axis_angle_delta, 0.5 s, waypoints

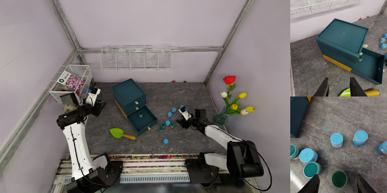R 299 -214 80, 57 47 -67, 63 -78 -1, 53. L 281 306 330, 75 -42 -51, -48 -88 1, 34. Camera -126 70 891, 62 -2 -78, -2 -100 1

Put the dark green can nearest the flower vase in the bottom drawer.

right position: 0.8 0.0 -0.7; rotation: 0.19 -0.97 0.13 2.9; gripper: 5.4
left gripper: 3.4
